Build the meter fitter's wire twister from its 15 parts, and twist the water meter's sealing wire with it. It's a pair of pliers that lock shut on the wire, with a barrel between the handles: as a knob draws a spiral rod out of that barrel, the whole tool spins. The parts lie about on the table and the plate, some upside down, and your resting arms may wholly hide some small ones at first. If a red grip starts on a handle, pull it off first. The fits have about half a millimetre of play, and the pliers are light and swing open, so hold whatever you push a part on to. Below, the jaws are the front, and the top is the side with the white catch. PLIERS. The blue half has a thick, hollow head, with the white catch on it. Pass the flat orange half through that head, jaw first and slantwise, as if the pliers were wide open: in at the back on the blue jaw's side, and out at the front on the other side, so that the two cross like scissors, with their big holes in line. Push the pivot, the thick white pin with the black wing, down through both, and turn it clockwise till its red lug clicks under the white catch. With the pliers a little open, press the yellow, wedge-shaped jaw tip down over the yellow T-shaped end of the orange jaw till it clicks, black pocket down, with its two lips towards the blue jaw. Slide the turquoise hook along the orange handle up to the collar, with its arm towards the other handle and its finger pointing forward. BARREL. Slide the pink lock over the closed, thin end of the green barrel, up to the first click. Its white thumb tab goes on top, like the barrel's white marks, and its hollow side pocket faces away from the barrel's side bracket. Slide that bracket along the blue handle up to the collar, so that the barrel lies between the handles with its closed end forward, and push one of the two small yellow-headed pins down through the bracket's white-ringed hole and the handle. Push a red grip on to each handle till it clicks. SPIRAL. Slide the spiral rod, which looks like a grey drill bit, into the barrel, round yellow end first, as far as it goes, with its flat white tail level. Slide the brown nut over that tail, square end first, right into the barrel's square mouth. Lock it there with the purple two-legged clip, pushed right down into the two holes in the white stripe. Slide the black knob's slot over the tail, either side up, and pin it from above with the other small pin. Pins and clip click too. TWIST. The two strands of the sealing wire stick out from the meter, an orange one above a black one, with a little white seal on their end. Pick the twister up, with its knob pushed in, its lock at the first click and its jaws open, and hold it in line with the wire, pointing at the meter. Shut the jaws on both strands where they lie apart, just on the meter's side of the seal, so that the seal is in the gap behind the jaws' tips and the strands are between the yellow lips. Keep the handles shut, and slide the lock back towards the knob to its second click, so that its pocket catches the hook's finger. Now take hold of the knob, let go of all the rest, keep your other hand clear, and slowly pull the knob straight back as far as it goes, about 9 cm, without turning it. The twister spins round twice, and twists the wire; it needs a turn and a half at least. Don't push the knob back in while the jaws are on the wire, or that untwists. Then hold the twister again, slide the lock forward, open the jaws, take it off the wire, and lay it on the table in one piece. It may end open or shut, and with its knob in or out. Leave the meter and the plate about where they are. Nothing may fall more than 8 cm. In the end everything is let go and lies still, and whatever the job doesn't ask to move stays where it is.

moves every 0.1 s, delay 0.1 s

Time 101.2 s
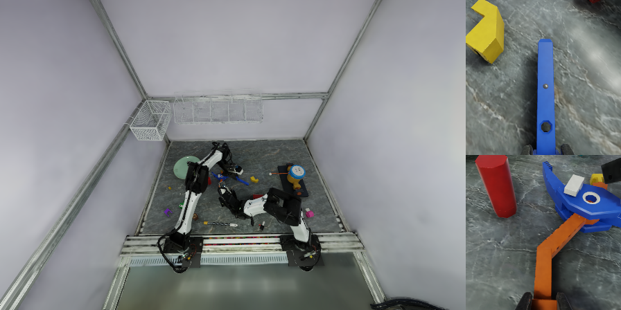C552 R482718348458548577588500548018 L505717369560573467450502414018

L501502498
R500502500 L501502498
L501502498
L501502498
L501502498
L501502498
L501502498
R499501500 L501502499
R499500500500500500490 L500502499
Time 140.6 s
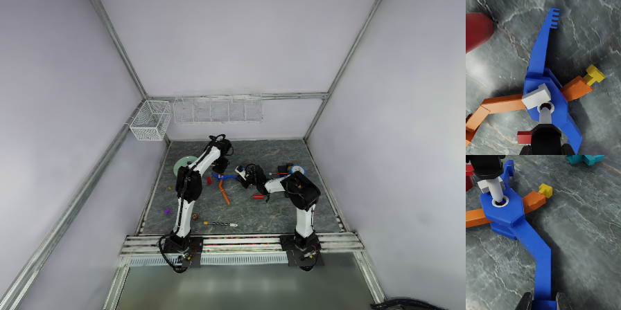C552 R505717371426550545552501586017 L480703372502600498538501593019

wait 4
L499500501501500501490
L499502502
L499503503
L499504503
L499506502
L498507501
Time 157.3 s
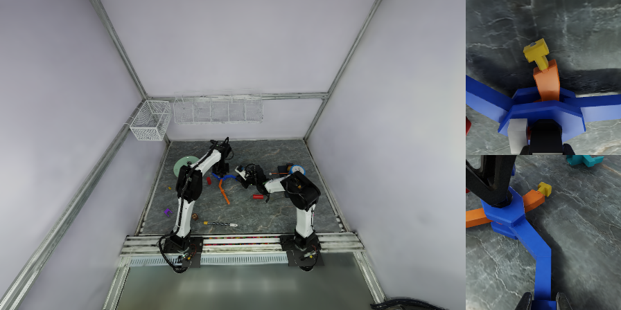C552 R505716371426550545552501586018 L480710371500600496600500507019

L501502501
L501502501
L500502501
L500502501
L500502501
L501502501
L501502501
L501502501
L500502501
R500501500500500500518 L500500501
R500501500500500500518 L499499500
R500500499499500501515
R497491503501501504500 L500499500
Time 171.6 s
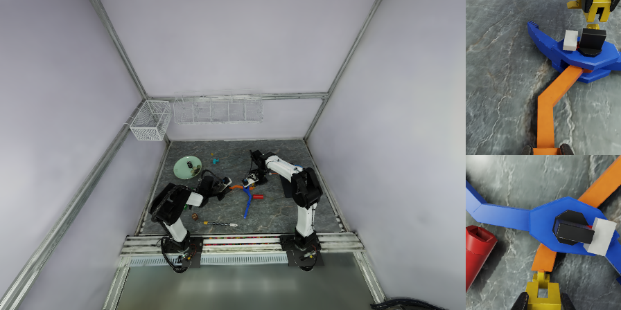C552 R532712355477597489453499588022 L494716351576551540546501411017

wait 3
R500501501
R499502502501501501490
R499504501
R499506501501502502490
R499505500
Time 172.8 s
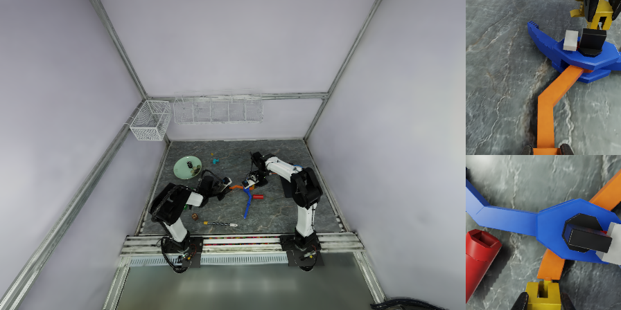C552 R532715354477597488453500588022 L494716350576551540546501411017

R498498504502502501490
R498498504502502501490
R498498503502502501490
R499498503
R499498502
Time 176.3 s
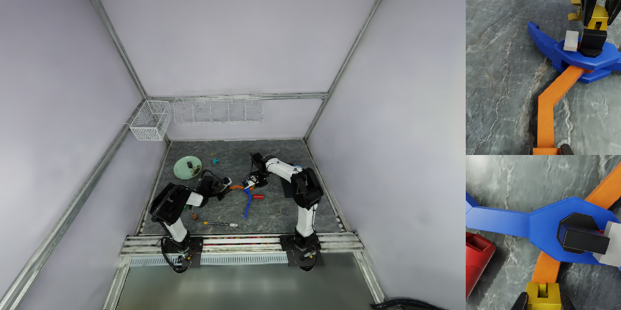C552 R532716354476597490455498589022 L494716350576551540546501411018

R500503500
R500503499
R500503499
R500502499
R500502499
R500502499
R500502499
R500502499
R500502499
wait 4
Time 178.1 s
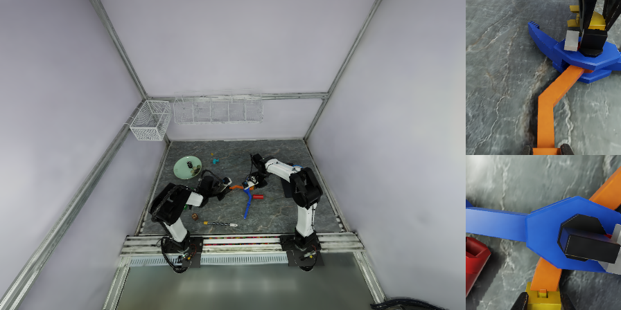C552 R532719354476596490455498589022 L494716350576551540546501411018

R507514497496501497490
R508516496496501497490
R509518495495501496490
R510520494495501496490
R504509496497500498490
R497498499500500501490
R498498499
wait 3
R500499501500500501514 L500500501500500500518
R500499501500500501508 L500500501500500500518
R500499501500500501507 L500500500500500500516
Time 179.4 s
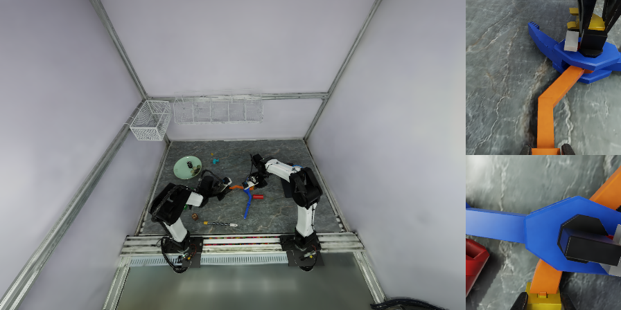C552 R532719354475596490456498590031 L494716351577550540546501411034

hold
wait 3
R503497498499499499500 L499501498
R504496496498499498500 L498502496499501501500
R507484496498500498500 L492499492498501501500
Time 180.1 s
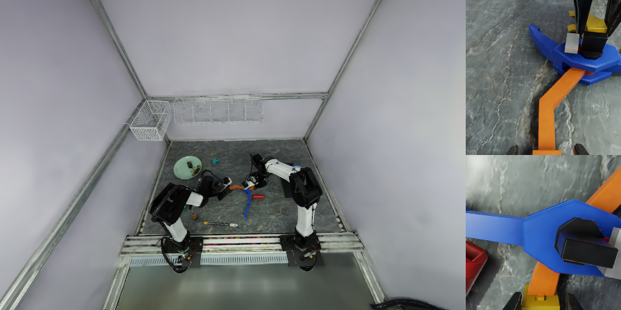C552 R532719354475596489456499590030 L494716351577550540546501411035

R509473499498501498500 L486496487497502501500
R506465504499507498500 L477487488496499502500
R504461508500513498500 L471484488495496503500
R501466506499518498500 L474484501494491504500
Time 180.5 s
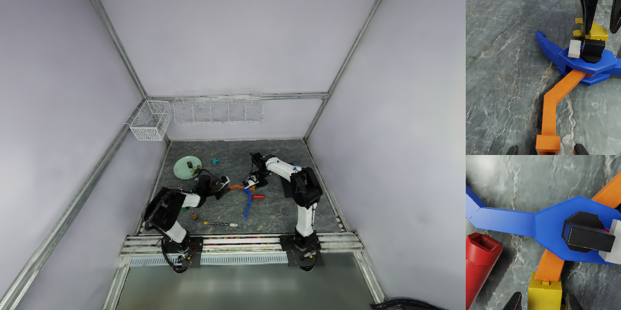C552 R533714354476596487459502591030 L489708351576549544549503413035

R500472504499521498500 L478490512492488504500
R499477504499520498500 L483498518491486504500
R497479504499521498500 L483495529492482504509
R495478506499522498500 L482491534493480504509
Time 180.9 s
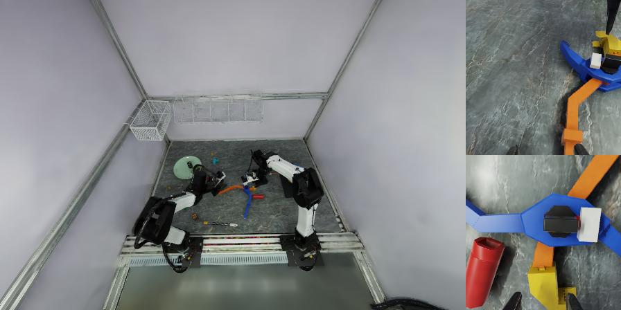C552 R533710354476596487477507597030 L485703356570551550558501418039

R496478506500519499500 L483491532494481504505
R494478505500520498500 L480494535493479504500
R493478504499522498500 L477499536491477504500
R493479504500518499500 L480504528492481503500
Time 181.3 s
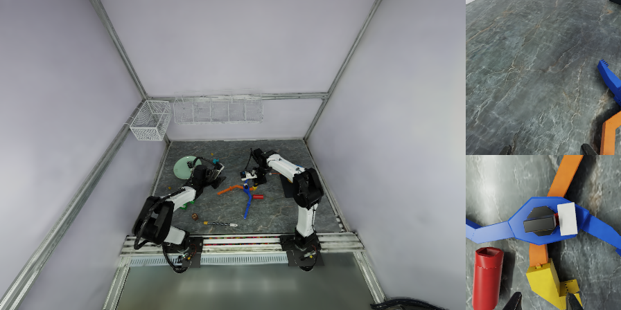C552 R532708355475596488496511599030 L482697366560553560571500429043

R494479505500520499500 L478508530491480503500
R494479505499522499500 L476511533490478504500
R491477505499525499505 L473514541490475504500
R489476506499526499505 L471515542490473504500
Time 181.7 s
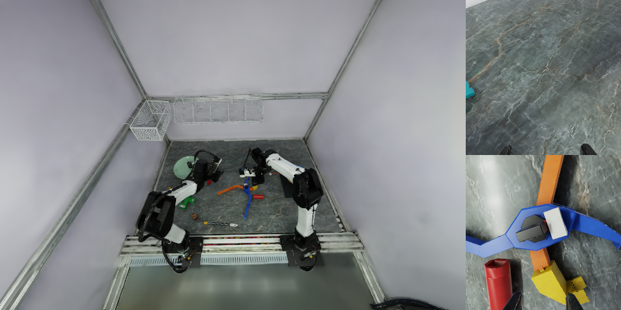C552 R530706355475596489516516597031 L477696377547558567583498444043

R489477505498527498500 L468522539490472505500
R490477505498528498500 L467526538489472505500
R491479505498528498500 L466530536490472505500
R492482505497528498500 L466532535490472506500
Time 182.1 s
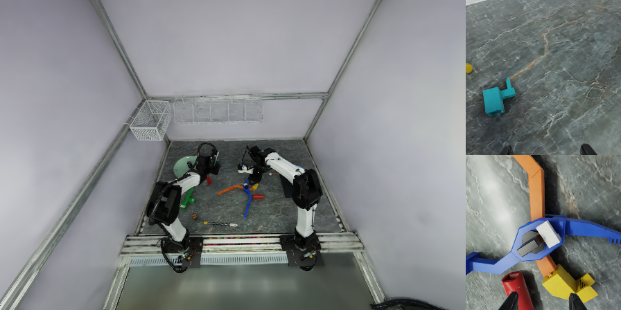C552 R527702355474596490540520589034 L471701390529564571594497465043

R495485505499521499500 L473526522493479505500
R494485507499521499500 L477522516494484504500
R493486506499522499500 L480519512495486504500
R490485507498524499500 L484514511496490503500
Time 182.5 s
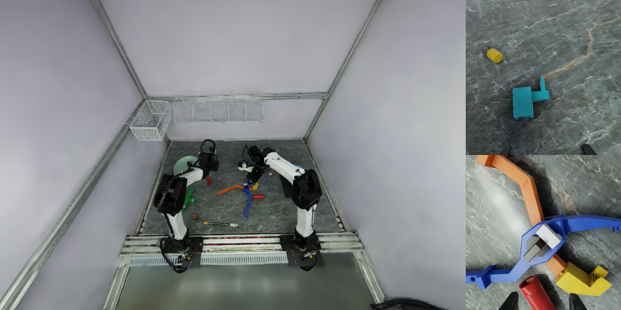C552 R526701355474596490559524577034 L466706396516569571598498480043

R489486507498526498500 L488512507497493503500
R489487507497527498500 L490510502497495503500
R490491506496527498500 L491509501498496503500
R491494506495528497500 L492509501498497503500
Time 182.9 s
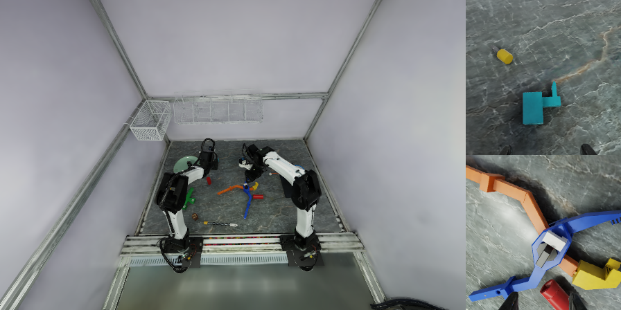C552 R523698354473596492576527560034 L465707398513569571599498483043

R490496507495528497500 L492509501498497502500
R489497507495528497500 L494508501498497502500
R489497508496527497500 L495506501498498501500
R490497508496528497500 L498502500
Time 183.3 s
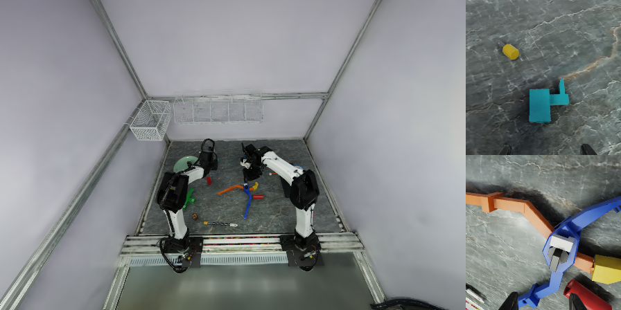C552 R520698354473596491589528536034 L464709398510571570599500486043

R490498509496528497500
R490499509496528497500
R489500509496527497500
R489500509496527497500
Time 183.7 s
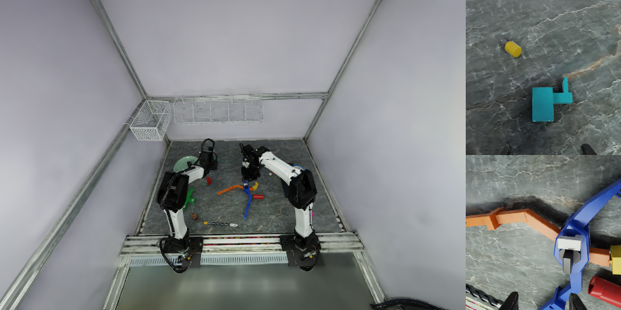C552 R518698354473596490596528509034 L463710398510571570599500486043

R488500509496527497500
R488501509496528497500
R488502509496528497500
R488502509496528497500
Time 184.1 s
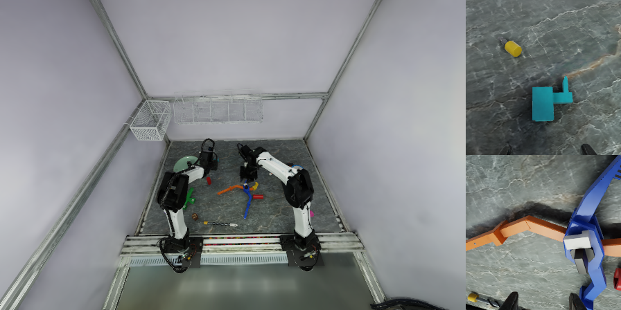C552 R515700353474596488596524483034 L463710398510571570599500486043

R488502511497527497500
R487503511497527497500
R487504511497527497500
R487505511497527497500
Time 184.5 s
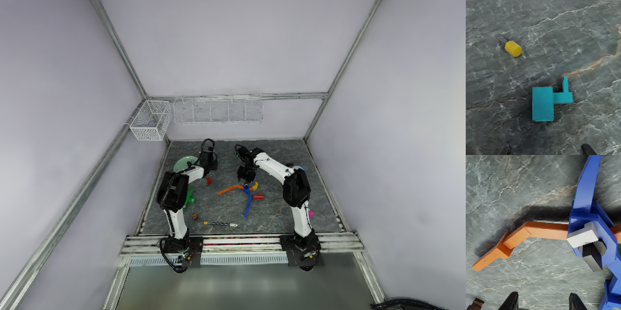C552 R512702353475596487589518457034 L463710398510571570599500486043

R487505510497527497500
R486505510497528497500
R486505510497528496500
R486505510497527496500
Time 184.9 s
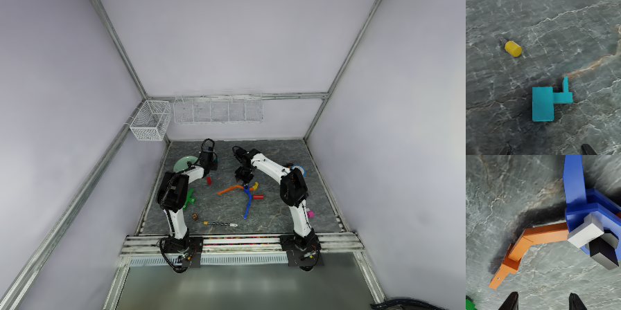C552 R509705353475596486575510435034 L463710398510571570599500486043

R487505510498526496500
R490503510500520497500
R491503510500518497500
R491503510500517497500
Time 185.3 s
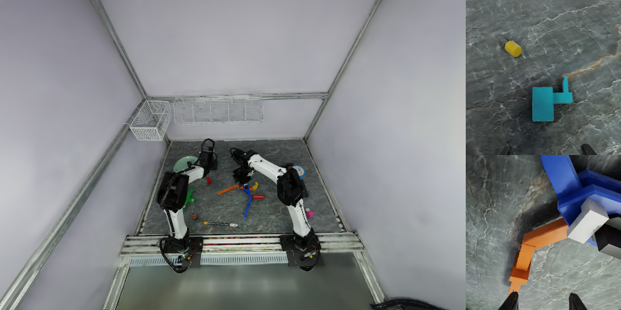C552 R506707352475596485560503420034 L463710398510571570599500486043

R491504510500517497500
R492504508501514497500
R492503508502512498500
R493501509503508498500
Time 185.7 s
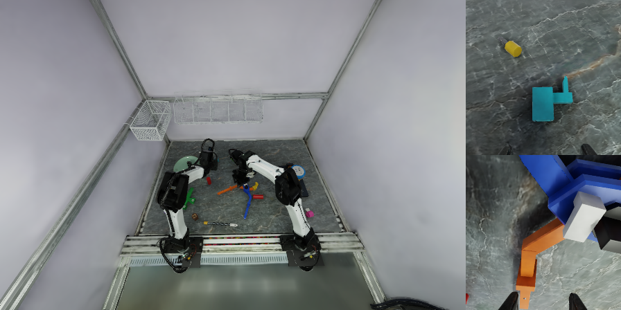C552 R504709352476596485549498413034 L463710398510571570599500486043

R495500509504505499500
R496500509504503499500
R497499508504501499500
R498499508504501498500
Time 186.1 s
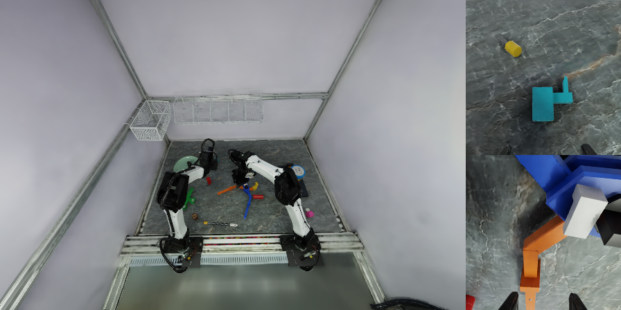C552 R504709353475596485545498411034 L463710398510571570599500486043

R498499508504501499500
R498499507504501499500
R499499505503500499500
R499499503
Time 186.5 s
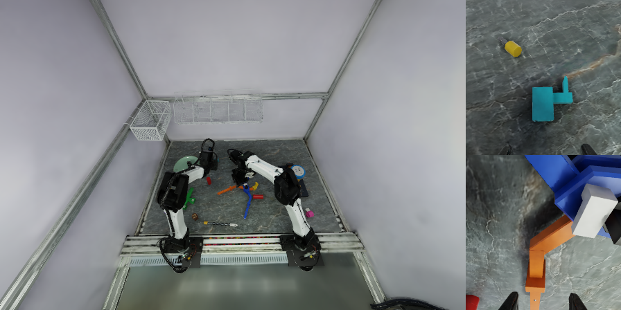C552 R503709354476596487545499411034 L463710398510571570599500486043

R499499502
hold
hold
hold
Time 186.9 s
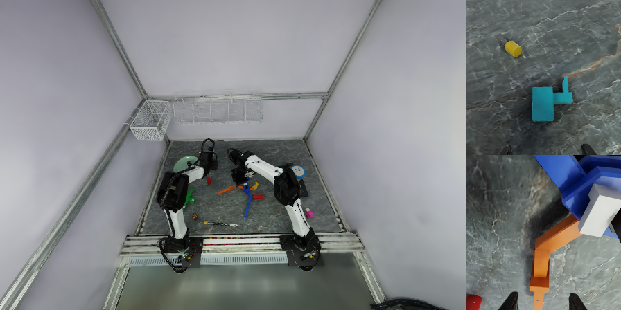C552 R503709354476596489545500411034 L463710398510571570599500486043

R498505501500501501500 L500503504
R496509503500503501500 L501507508
R495515502500504501500 L501514512
R496519500499504500500 L501522513
R498520497498503499500 L500528511
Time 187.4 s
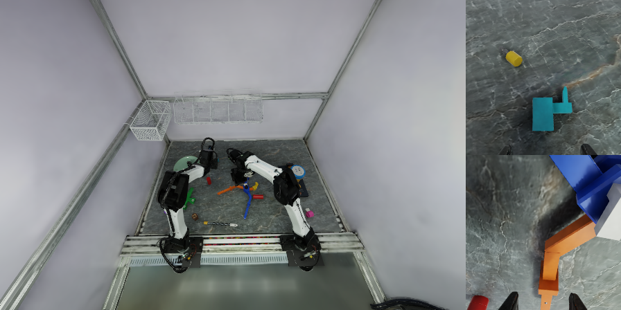C552 R501711356474596491542503409034 L464710401510570571599500487043

R499517497498502499500 L500523507
R500515496 L501516508
R501513496 L502512509
R502513495 L502512510
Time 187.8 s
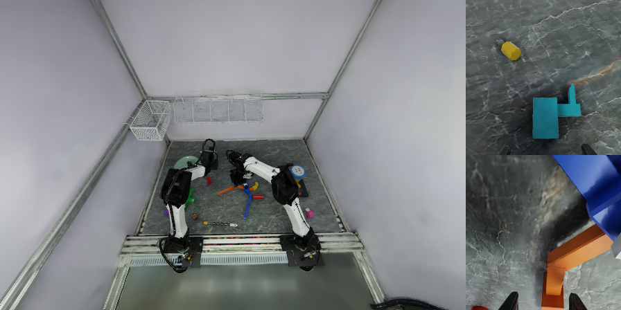C552 R500714356474596491541502409034 L464714402509571570599500487043

R502513494 L501516508
R502512494 L500515506
R502512494 L500514506
R502512494498500498500 L500514506499500500500
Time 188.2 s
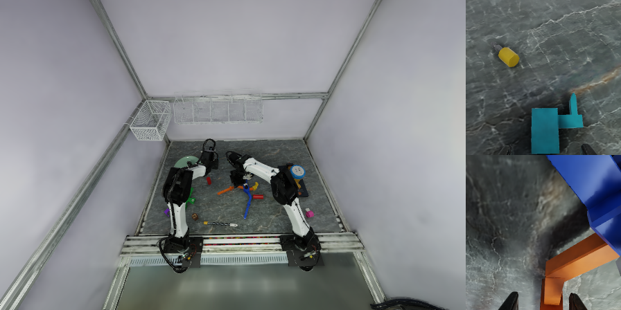C552 R500716356474596491541502409034 L464716404509571570599500487043

R503511494497500498500 L501513505
R504510494497500498500 L501512503
R504507495 L500512501
R504505495 L500511501
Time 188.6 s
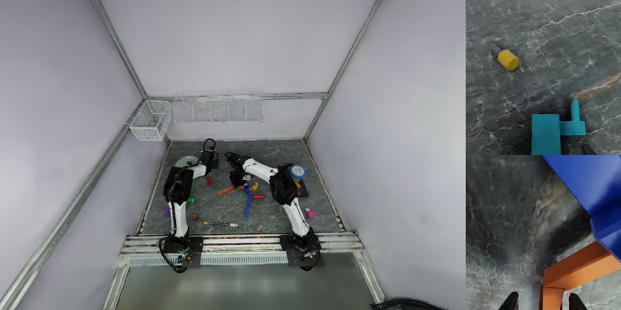C552 R500718355475596490541501409034 L464716405509571570599499487043

R504505495 L500511501
R504505495 L500511501
R503504496 L500510501
R502502497 L500505501
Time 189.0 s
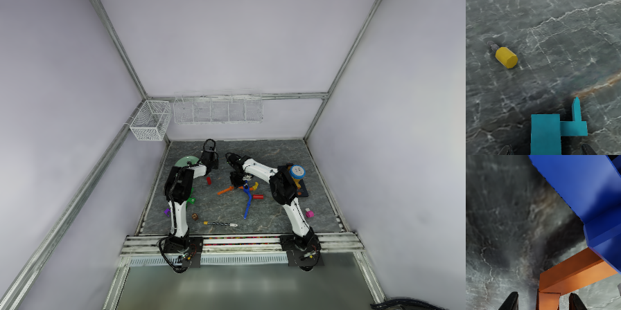C552 R500719355476596489541500409034 L464719405509572569599499487043

R501501498
R501501498 L500498501
hold
hold
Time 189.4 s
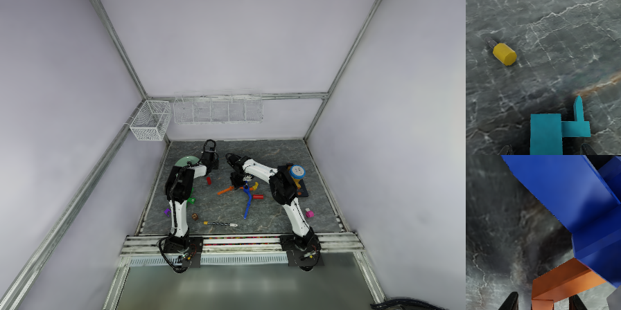C552 R501719354476596489541499409034 L464719405509571569599499487043

hold
hold
R500499500501500500465 L500500499500500500460
R500499500501500500465 L500500499500500500460
R500499501501500500486 L500500499500500500479
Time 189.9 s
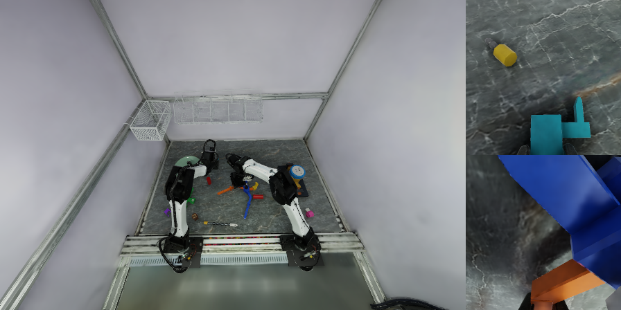C552 R501719354476596488541499409012 L464719405509571569599499487019

R500498500500500501488 L500500499500500501482
R500498500500500501489 L500500499500500500482
R500498500500500501489 L500500499500500500482
R499497501 L501493497499501501490
R498495501500500499490 L500485495497501501490
R494493503 L496472490497504502490
R491489504 L492460485497507503490
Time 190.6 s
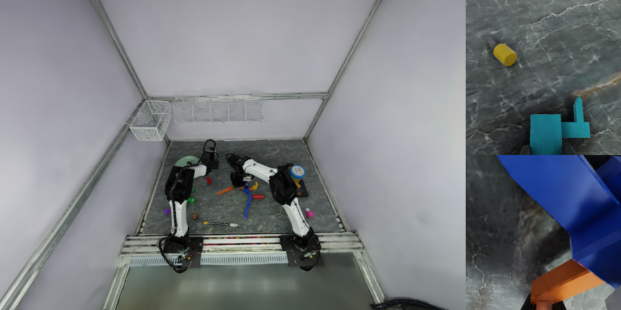C552 R501719354476596488541499409011 L464719405509573568599500487019

R489490505 L491457487498507502490
R492491504 L485459481499509503490
R495493503 L481468474497512504490
R496494503 L479475467496513505490
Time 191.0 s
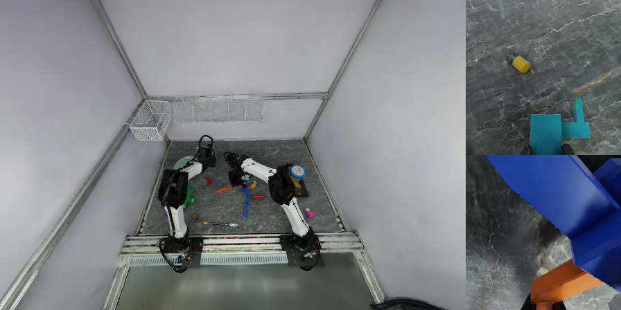C552 R497717356475596489541500409011 L459706402513572568598502480019

R496495502499500500490 L478480460495514505490
R497496502 L481484456495515505490
R498496501 L483486455494516504490
R498496501 L485488452495517504490
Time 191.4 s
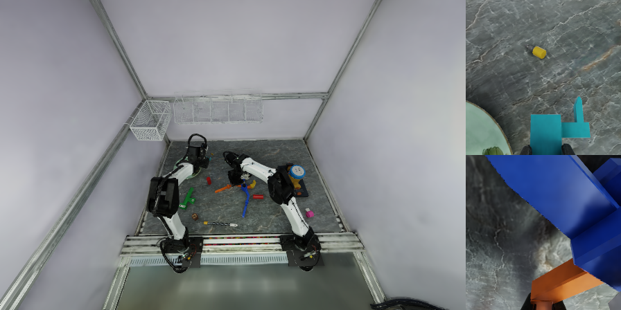C552 R497717356475596489541500409011 L450698393517574566595506470019

R498496501 L487489450495518504490
R498496502 L490492448495518503490
R498497502 L495495446495520502490
R499498500 L498499444495521501490
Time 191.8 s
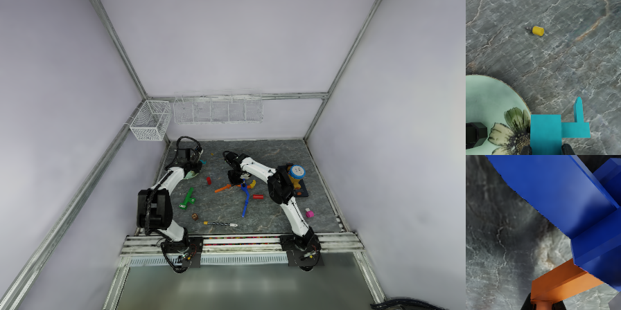C552 R496716357475596489541500409011 L444692381523575563590509457019

L501503446495521501490
L507507445496522500490
L511511444496524499490
L513512453496521498490
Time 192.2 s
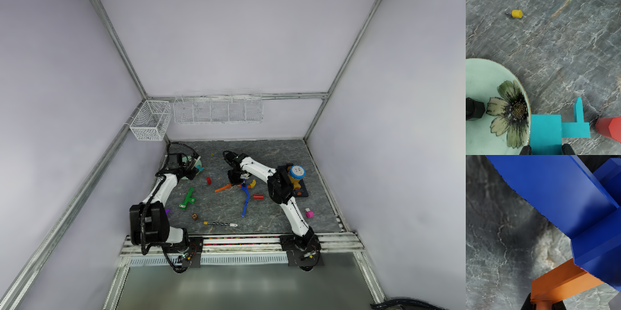C552 R497716356476596489541500409011 L442691367532575557581511442019

L517516454496522497490
L521520454497524496490
L519518460496519495490
L521519461497520494490
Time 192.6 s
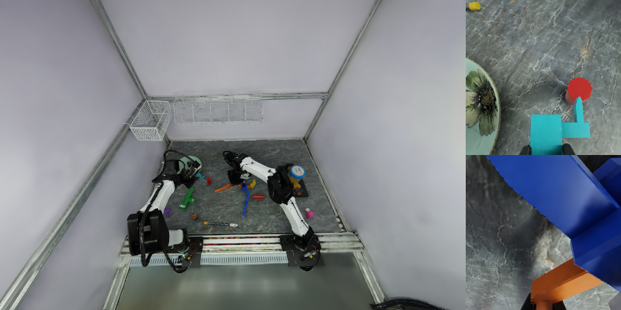C552 R497716356476596489541500409011 L445696357542576550569509428019

L525520461498522493490
L522518464498518493490
L524520464498519492490
L525519465499519492490
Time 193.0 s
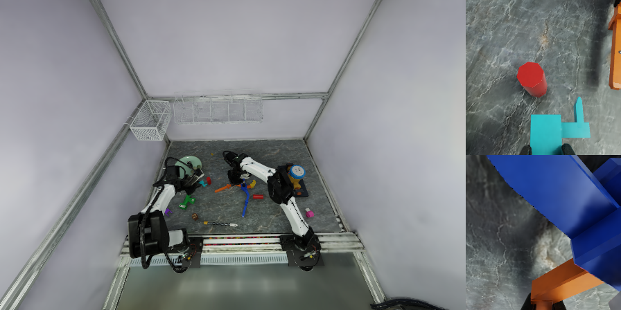C552 R497716356476596489541500409011 L450702348553574541555507416019

L523517468499517492490
L523518473499514493490
L522518480499511493490
L521520481498509493490
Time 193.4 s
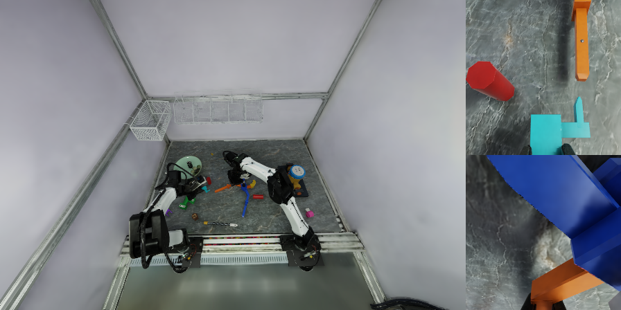C552 R497716356476596489541500409011 L453707343559572536546507411019

L518515484497507494490
L517512488496505494490
L516511491496504495490
L516513490495503495490
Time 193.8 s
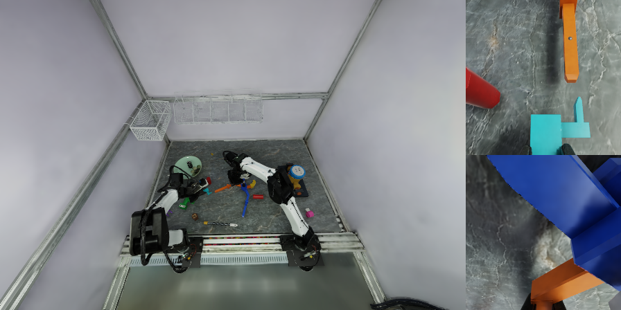C552 R497716356476596489541500409011 L455710343561571536543509410019

L515514488493502495490
L514512488493501495490
L515511487493502496490
L515510486492502496490
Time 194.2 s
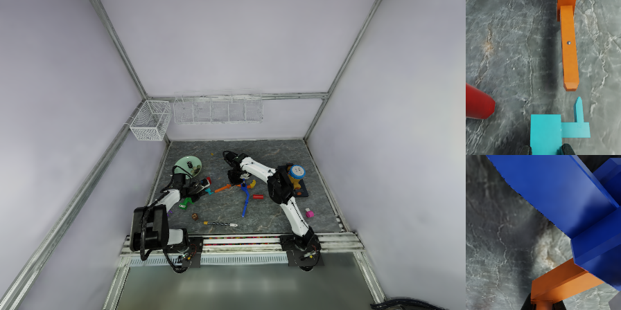C552 R497716356476596489541500409011 L458712344562570535542508410019

L514509485492502496490
L510509485492501497490
L508509485492501497490
L507509485492501497490
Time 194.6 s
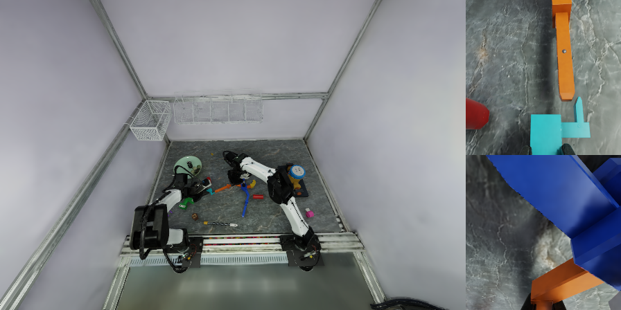C552 R497716356476596489541500409011 L459712344563570534541507409019

L507509485493501497490
L507509485493501497490
L507509485493501497490
L506507487494501498490
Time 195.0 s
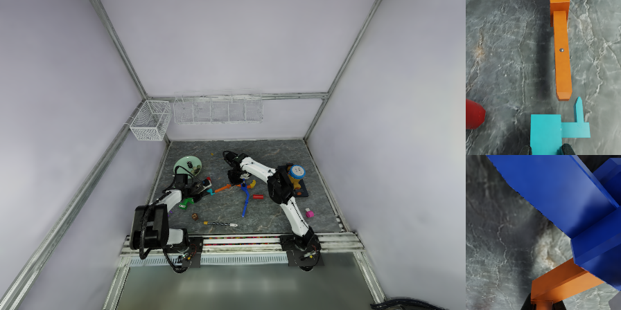C552 R497716356476596489541500409011 L460713342563570533542505409019

L504504491495501498490
L503502493496501498490
L502501495497501498490
L501499497
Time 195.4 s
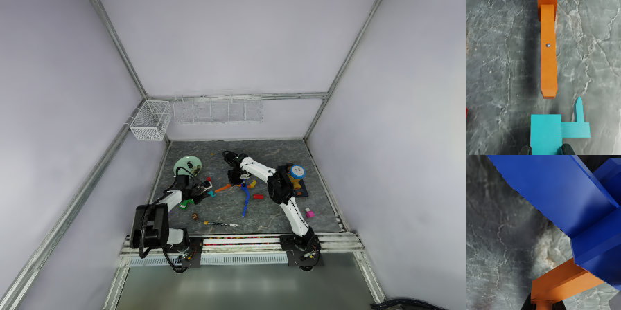C552 R497716356476596489541500409011 L461714340564571530541501409019

hold
hold
L499499502
L499499503
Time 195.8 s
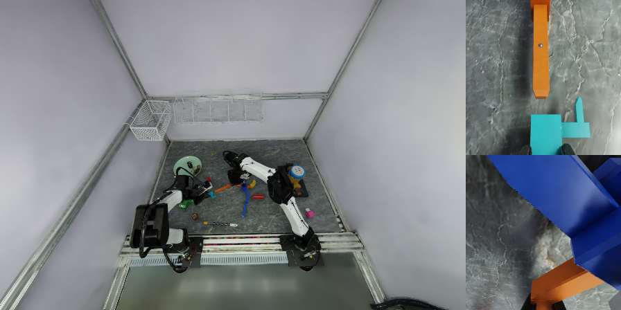C552 R497716356476596489541500409011 L461714340565570528541499409019

L499499503
L499499503
L499498503
L500498503
L500498502
L500498504502500501490
L501497505503499501490
L502496506503499500490
L503496508504498500490
L504496506504498500490
L504497504503498500490
